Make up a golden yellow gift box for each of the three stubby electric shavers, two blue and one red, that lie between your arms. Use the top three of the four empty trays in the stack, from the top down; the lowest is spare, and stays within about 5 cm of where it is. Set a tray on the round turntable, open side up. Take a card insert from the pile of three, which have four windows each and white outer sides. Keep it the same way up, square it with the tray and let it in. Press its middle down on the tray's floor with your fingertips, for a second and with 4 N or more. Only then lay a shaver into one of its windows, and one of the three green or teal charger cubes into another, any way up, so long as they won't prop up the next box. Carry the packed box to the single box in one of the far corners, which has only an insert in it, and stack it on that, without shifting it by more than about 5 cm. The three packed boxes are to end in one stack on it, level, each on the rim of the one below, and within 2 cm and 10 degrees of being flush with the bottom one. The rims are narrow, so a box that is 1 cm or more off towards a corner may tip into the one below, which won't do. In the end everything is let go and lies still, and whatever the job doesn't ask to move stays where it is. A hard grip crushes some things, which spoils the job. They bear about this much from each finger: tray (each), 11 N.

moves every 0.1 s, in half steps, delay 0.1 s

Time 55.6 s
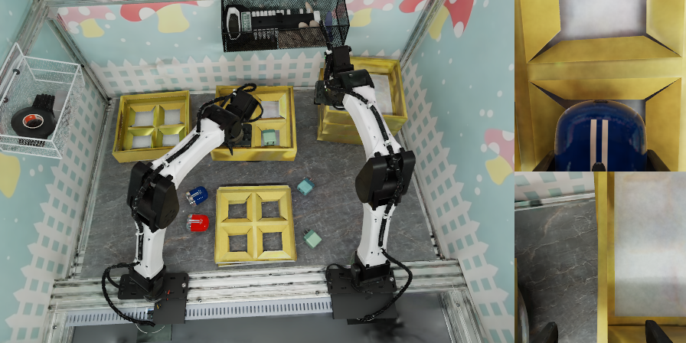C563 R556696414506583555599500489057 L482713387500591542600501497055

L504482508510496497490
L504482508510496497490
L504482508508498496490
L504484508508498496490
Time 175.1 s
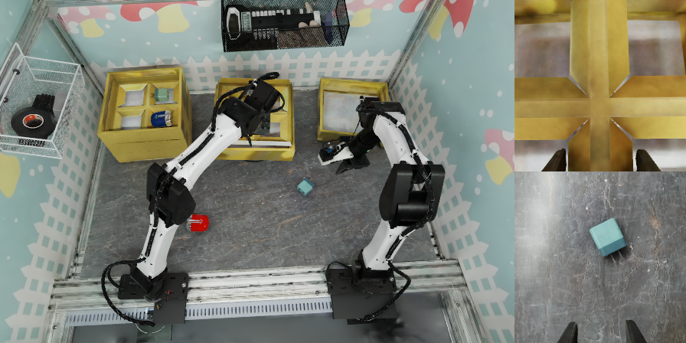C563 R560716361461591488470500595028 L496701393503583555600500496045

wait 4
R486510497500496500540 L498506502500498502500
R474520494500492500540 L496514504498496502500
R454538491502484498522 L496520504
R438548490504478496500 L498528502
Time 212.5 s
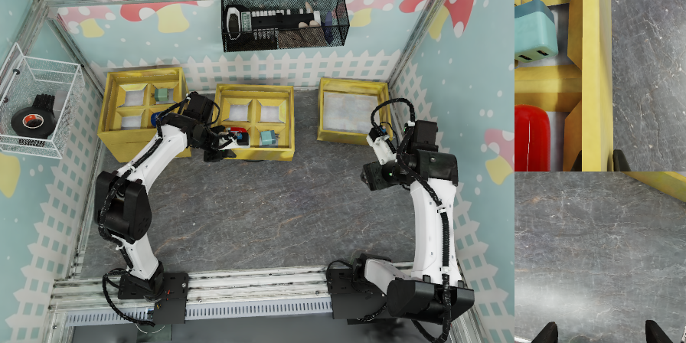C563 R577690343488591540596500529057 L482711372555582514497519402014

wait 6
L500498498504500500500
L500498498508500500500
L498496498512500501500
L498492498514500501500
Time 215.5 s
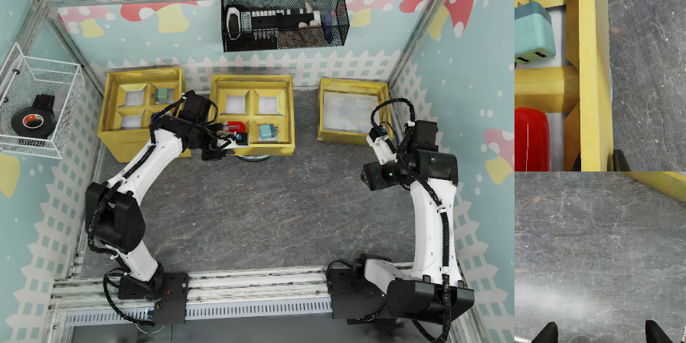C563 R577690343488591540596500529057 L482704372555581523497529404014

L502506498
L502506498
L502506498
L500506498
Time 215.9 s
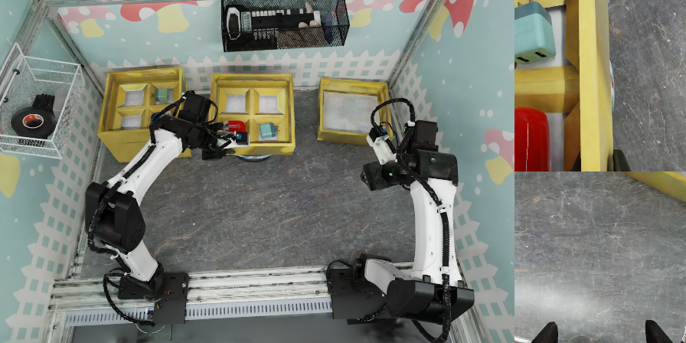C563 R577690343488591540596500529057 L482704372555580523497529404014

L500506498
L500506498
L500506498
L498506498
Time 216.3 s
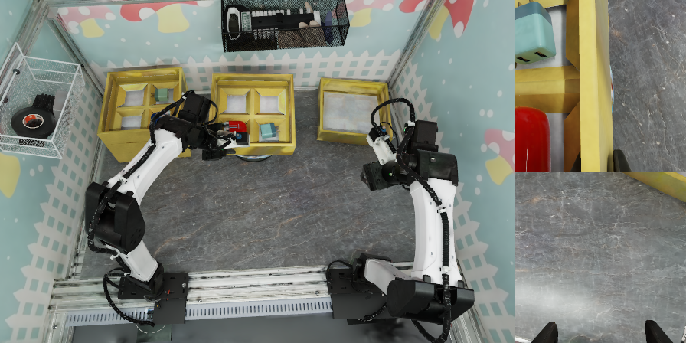C563 R577690343488591540596500529057 L482704372556580523497529404014

L498506500
L496500502498494502500
L492492506498488502500
L485478513498476500500
L479464519500466502500
L470450526502456502500
L464436534506448502500
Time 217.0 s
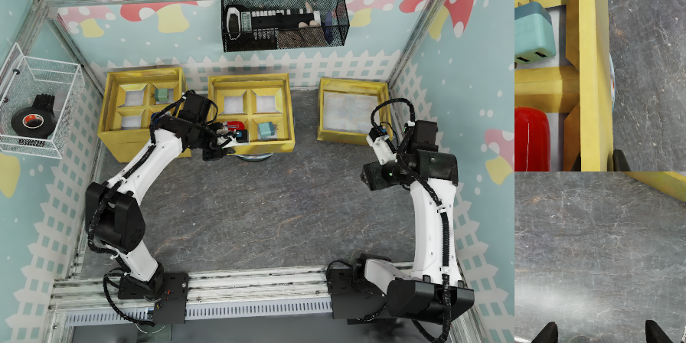C563 R577690343488591540596500529057 L481704372554580524504526403014

L460428534506444502500
L456424533508442502500
L452430531508442502500
L448440529506440504500
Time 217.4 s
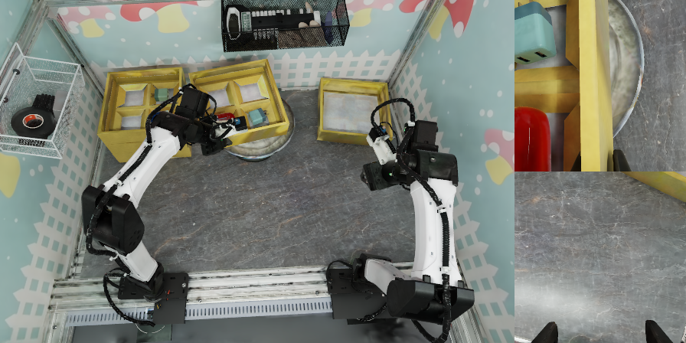C563 R577690343488591540596500529057 L478698378547581536528526407014

L444450527504440504500
L444456529504438504500
L442458529506438504500
L442456529506438504500
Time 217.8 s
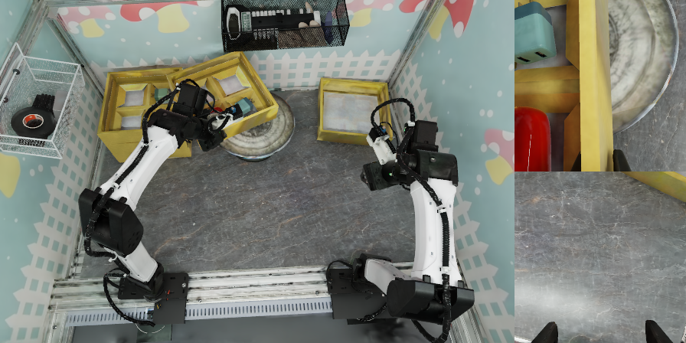C563 R577690343488591540596500529057 L473696381538582543546524414014

L444454529508438504500
L446452531508438504500
L448452531508438506500
L452456529507438508500
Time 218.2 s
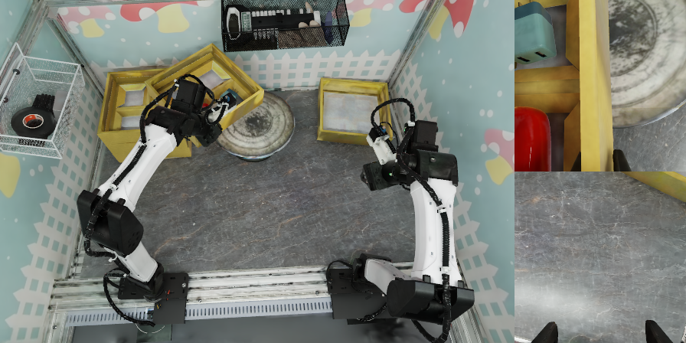C563 R577690343488591540596500529057 L468691384526581552567523430014

L452464531505438510500
L448472531501436512500
L440478532499434512500
L432482532499434512500
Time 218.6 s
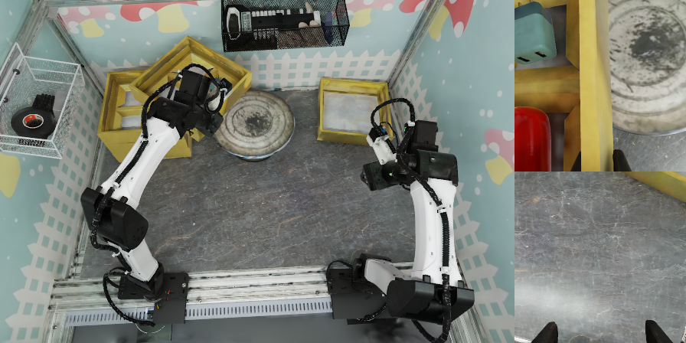C563 R577690343488591540596500529057 L467686388516581556580523444014

L420490533501434510500
L412498537502434508500
L399510542502436506500
L387516551502434504500
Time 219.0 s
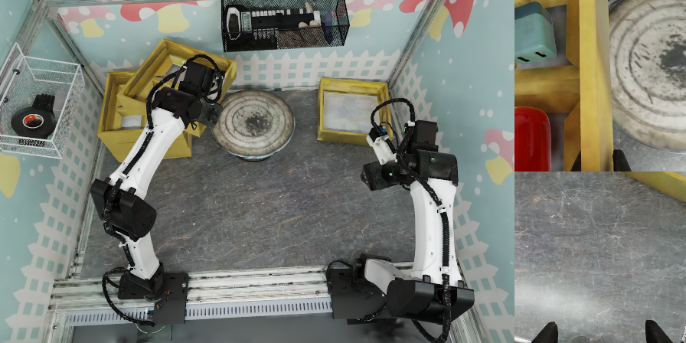C563 R577690343488591540596500529057 L463686394505582557591520463014

L400512538504446506500
L399506540506450506500
L401500540506452506500
L416494535508460506500
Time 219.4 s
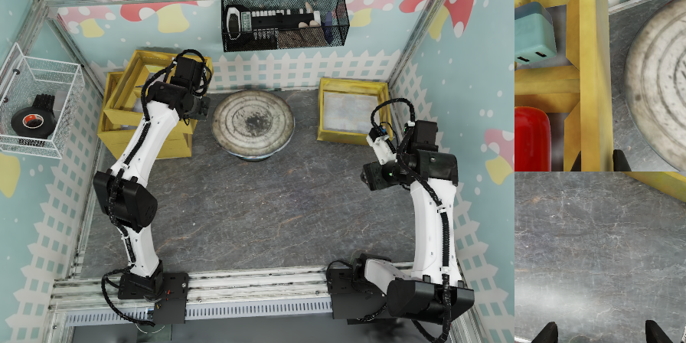C563 R577690343488591540596500529057 L452690400497583555597516482014

L416484531506460508500
L419474521503462510500
L429466520501466514500
L431470510499470516500
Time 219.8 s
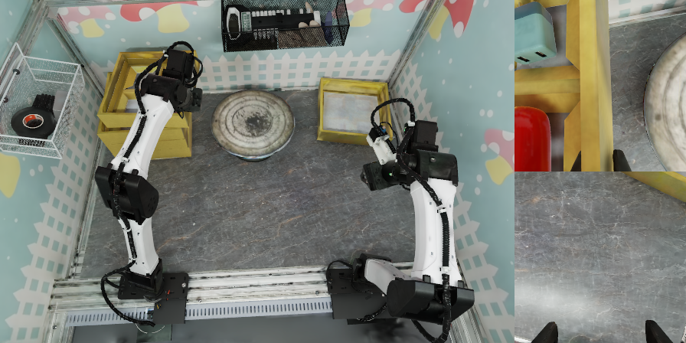C563 R577690343488591540596500529057 L446688406493583556599512494014

L436496502495474518500
L440518496493478520500
L444528497493480520500
L446524499495480520500
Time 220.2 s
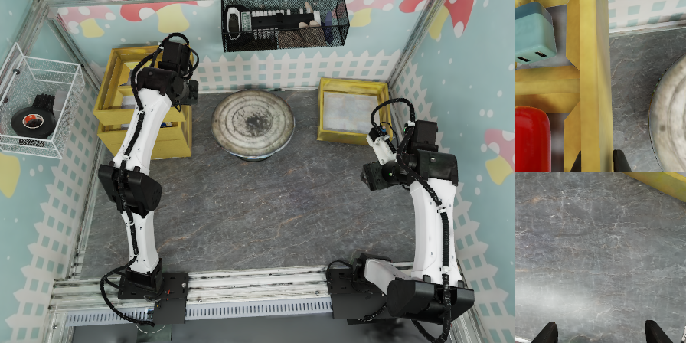C563 R577690343488591540596500529057 L443686408492583556599511499014

L448524501497482520500
L448524505499482520500
L447524509499482518500
L447518511501482518500
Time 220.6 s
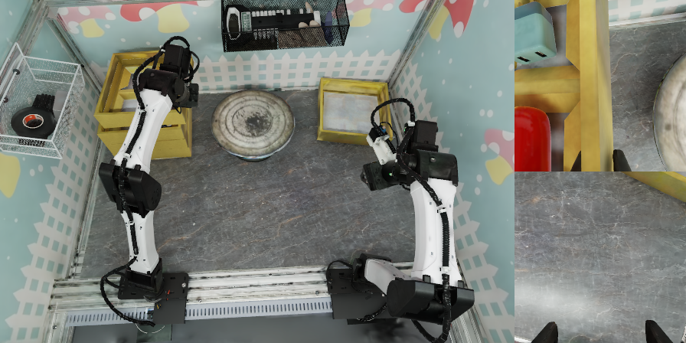C563 R577690343488591540596500529057 L443690408491584553599512499014

L449512511503482518500
L451512509503482518500
L454512505501484518500
L454506503501484518500
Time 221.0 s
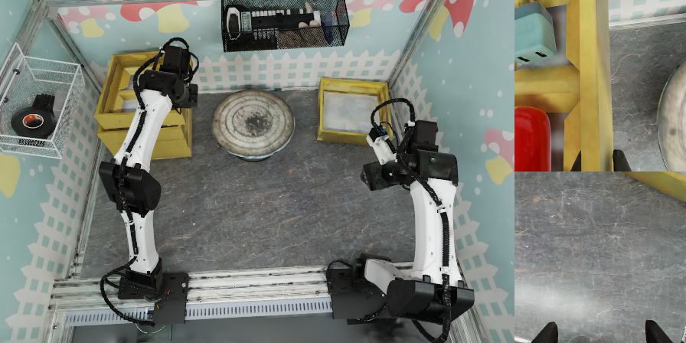C563 R577690343488591540596500529057 L442691409491584554599511500014

L454504501501484518500
L454504501501484518500
L454504501501484518500
L456504501501484518500
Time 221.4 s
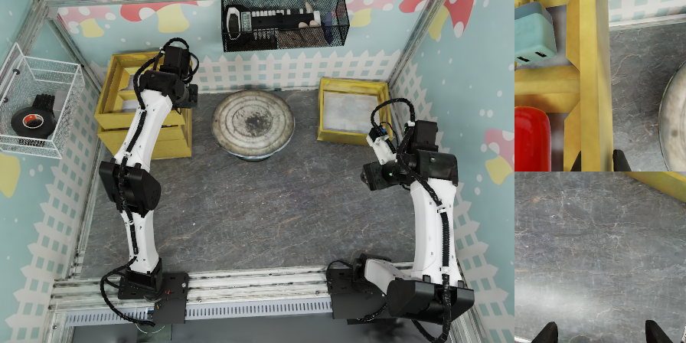C563 R577690343488591540596500529057 L441692409489584554599513501014

L464502500501486516500
L474500500501490512500
L484500499502494508500
L492498500500496506500
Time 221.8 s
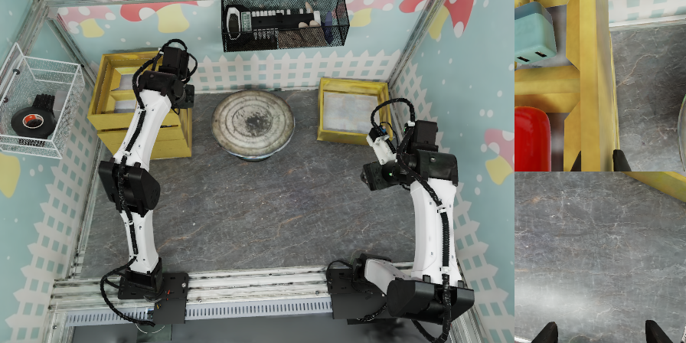C563 R577690343488591540596500529057 L437692409482583553598518505014

L496498500
L498496500
L502494498
L502490498
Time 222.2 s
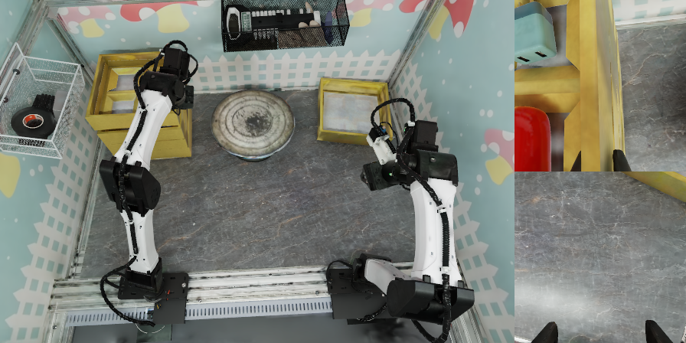C563 R577690343488591540596500529057 L436693410479583553598520506014

L502490498
L502492498
hold
L502502496
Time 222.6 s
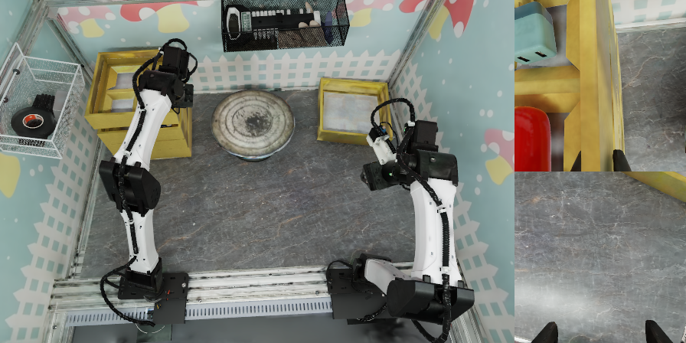C563 R577690343488591540596500529057 L436691410480582553598520507014

L502502498
hold
hold
hold
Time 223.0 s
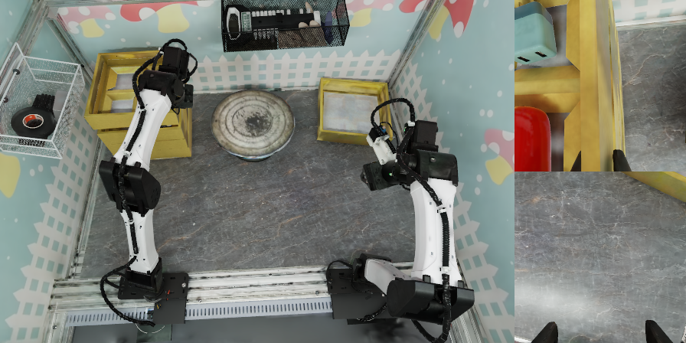C563 R577690343488591540596500529057 L436692409479582553598520506014

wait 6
L500506500502500498500
L498512498
L498516498
L496514496504498498500
L498498498508498496500
L496496492506498498500
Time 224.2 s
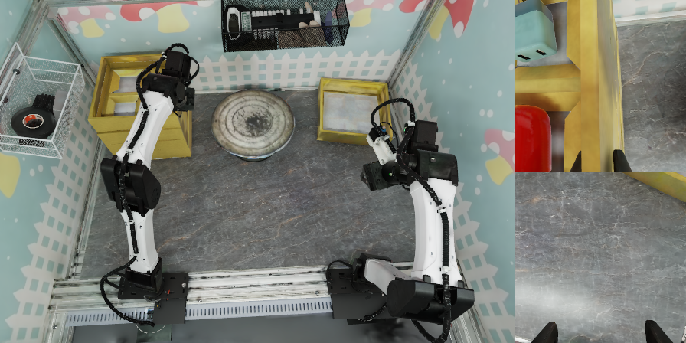C563 R577690343488591540596500529057 L436696410479583553598520507014

L497498490
L497500490
L497500490
L497500490
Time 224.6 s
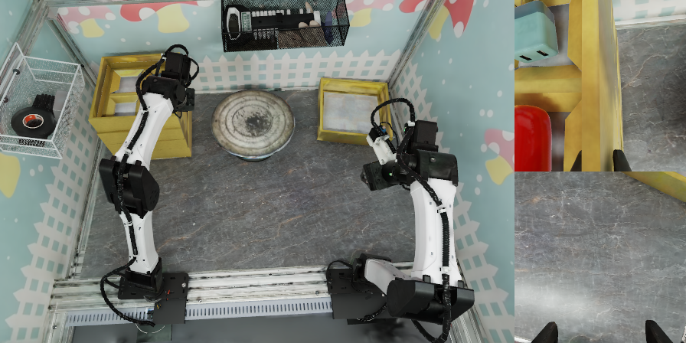C563 R577690343488591540596500529057 L436696410479582554598520508014

L497500490
L497500490
L497500490
L497500490
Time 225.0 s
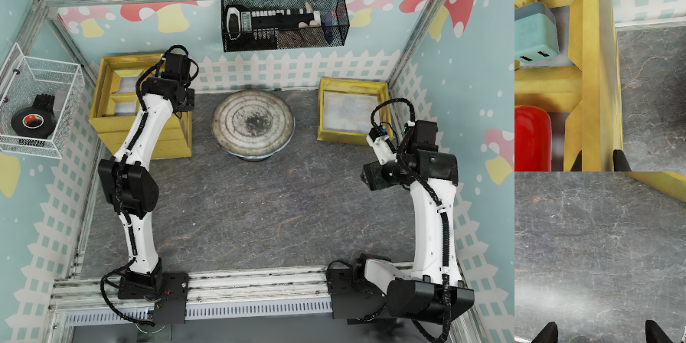C563 R577690343488591540596500529057 L436696410480581555598519508014

L497500490
L496500492
L498500494
L498500494
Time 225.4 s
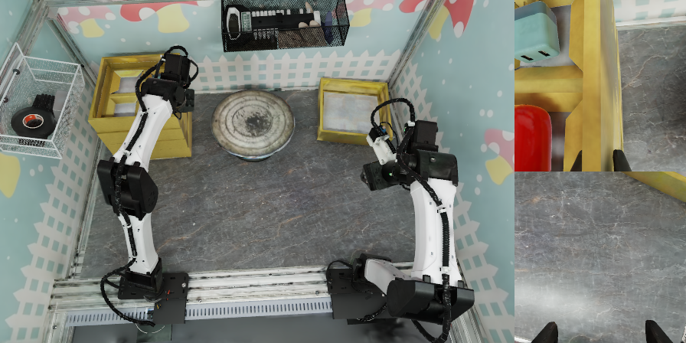C563 R577690343488591540596500529057 L436696410479581555598519508014

L498500494
L498500496
L498500496
hold
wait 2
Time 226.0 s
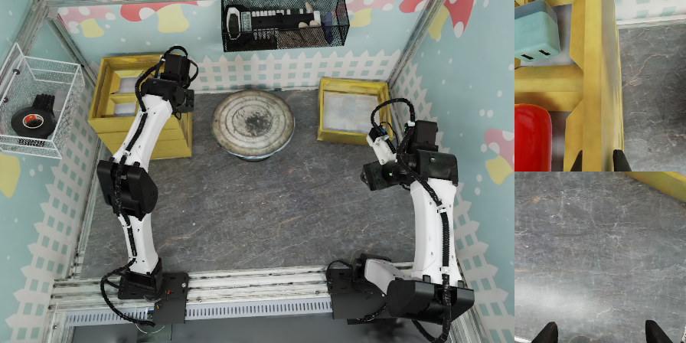C563 R577690343488591540596500529057 L436696409479582554598519508014

hold
hold
L500500500500502500516
L500500500500502500516
L502500502500502498509
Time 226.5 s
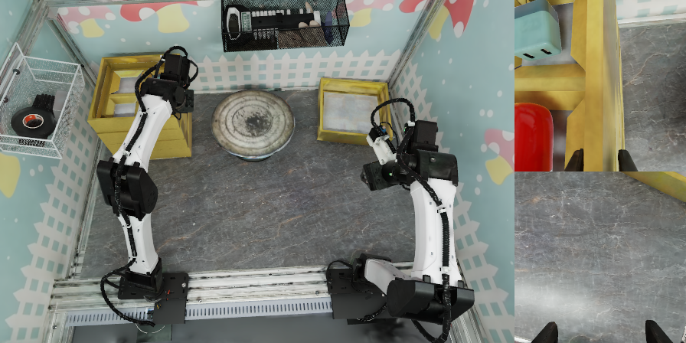C563 R577690343488591540596500529057 L435696409479582554598520508025

L502504502
L502506504
L504506504
L508488493
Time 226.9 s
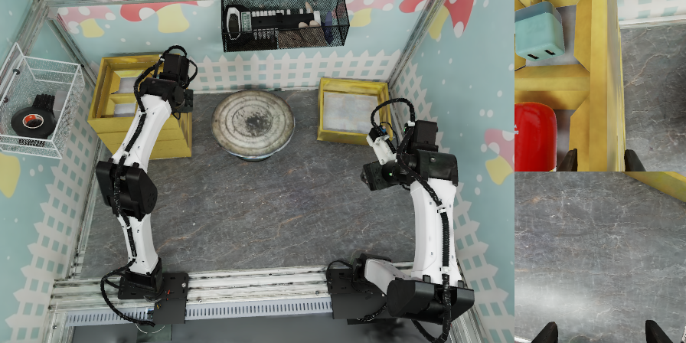C563 R577690343488591540596500529057 L435695409479581554598520509029

L513468483
L518440469
L523408459
L521396447510502497500
